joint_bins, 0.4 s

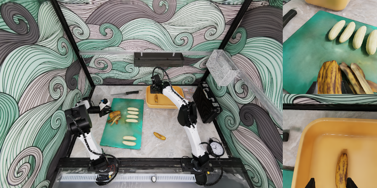R joints 27 139 132 -47 12 21, 558 -58 132, 61 8 -79, 6 -100 -5, 39. L joints 24 115 74 -51 59 90, 381 312 91, 34 -79 -51, -92 -39 1, 30. Camera -134 62 892, 65 0 -76, 0 -100 0

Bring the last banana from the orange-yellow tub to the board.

127 126 100 152 127 126 109 128 128 128 128 128 128 83
